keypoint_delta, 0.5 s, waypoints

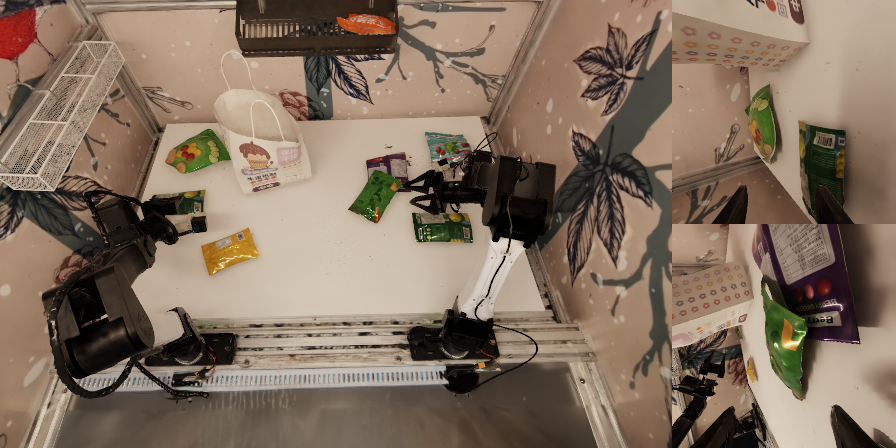R 197 789 579, -87 41 27, 39 91 -12, 66. L -411 735 504, 19 48 85, 0 87 -49, 44. Camera 855, -1 85 52, 100 2 0

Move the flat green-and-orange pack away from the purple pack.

R462523508498502485499493509 L500500500500504498500496502
